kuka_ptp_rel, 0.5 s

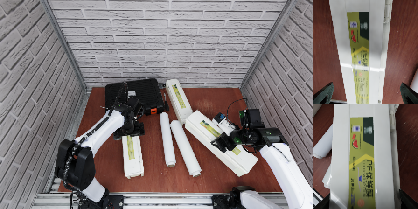R joints 5 60 60 -62 -19 -32, 240 -234 202, 41 35 -84, 65 -76 0, 87. L joints -23 92 76 -68 -2 -34, 285 187 133, 11 -1 -99, 18 -98 3, 97. Camera -111 63 885, 62 -1 -78, 0 -100 1

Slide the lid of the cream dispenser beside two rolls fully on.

R: GRIP(76.3)
L: PTP_REL {A1 -0.08, A2 -0.27, A3 -0.53, A4 0.41, A5 -0.27, A6 -0.03}
L: GRIP(97.2)
